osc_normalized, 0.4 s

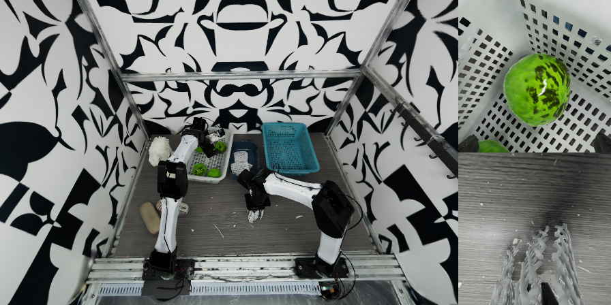R 232 -58 56, -1 0 -100, 11 -99 0, 11. L 580 149 90, 43 -38 -82, -85 -46 -24, 90. Camera -127 63 907, 63 0 -78, -1 -100 0

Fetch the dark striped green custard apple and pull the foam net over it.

[-0.002, -0.065, 0.230, 0.096, 0.016, 0.022, 0.74, 0.090, -0.088, -0.209, 0.002, 0.011, -0.008, -0.99]
